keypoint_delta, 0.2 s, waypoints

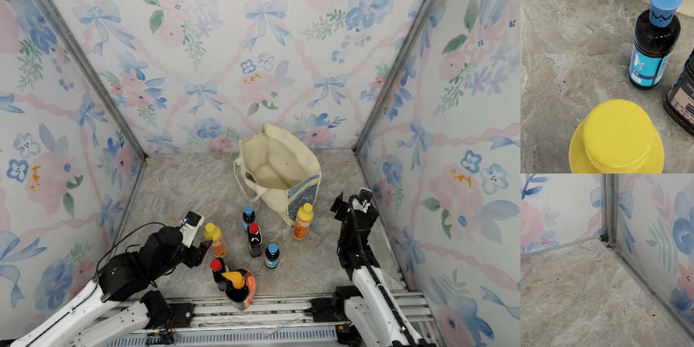R 330 689 405, 40 19 90, 91 2 -41, 92. L -191 680 268, 39 65 66, 86 2 -52, 67. Camera 918, -1 80 61, 100 1 0

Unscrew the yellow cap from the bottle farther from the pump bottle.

L511502515510483505521485506
